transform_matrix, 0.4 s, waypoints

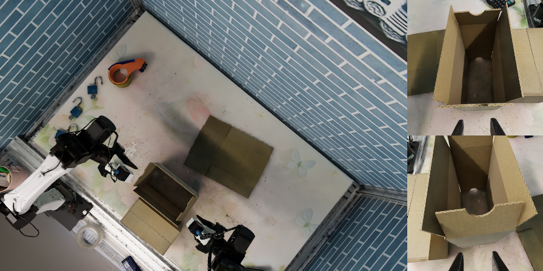R 275 -133 228, 4 79 -62, 100 -6 -1, 24. L 278 138 264, 6 -78 -62, -100 -4 -6, 25. Camera 445 -27 1355, 6 5 -100, 62 -79 0
right matrix: 0.044 0.998 0.041 0.275 0.615 -0.059 0.786 -0.133 0.787 -0.009 -0.617 0.228; gripper: 0.024
left matrix: -0.021 -0.998 0.063 0.278 -0.625 -0.036 -0.780 0.138 0.780 -0.056 -0.623 0.264; gripper: 0.025

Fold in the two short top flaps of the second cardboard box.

right matrix: 0.044 0.998 0.042 0.276 0.614 -0.060 0.787 -0.132 0.788 -0.009 -0.616 0.227
left matrix: 0.020 -0.999 0.033 0.279 -0.620 -0.038 -0.784 0.138 0.785 -0.005 -0.620 0.257; gripper: 0.024
